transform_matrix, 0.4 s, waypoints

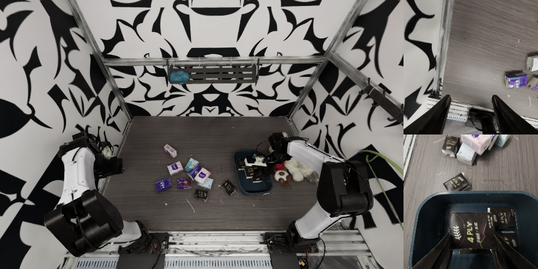R 289 -189 84, -7 57 -82, 100 8 -3, 53. L 244 453 161, 14 2 -99, 25 -97 1, 67. Camera -54 65 801, 63 0 -78, 0 -100 0
right matrix: -0.048 0.996 -0.072 0.289 0.816 0.081 0.573 -0.189 0.577 -0.031 -0.816 0.084; gripper: 0.053
left matrix: 0.958 0.251 0.139 0.244 0.250 -0.968 0.022 0.453 0.141 0.014 -0.990 0.161; gripper: 0.067

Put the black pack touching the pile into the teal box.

right matrix: -0.063 0.997 -0.051 0.291 0.774 0.081 0.628 -0.181 0.631 0.000 -0.776 0.084; gripper: 0.046
left matrix: 0.958 0.250 0.140 0.244 0.250 -0.968 0.022 0.453 0.141 0.014 -0.990 0.161; gripper: 0.068
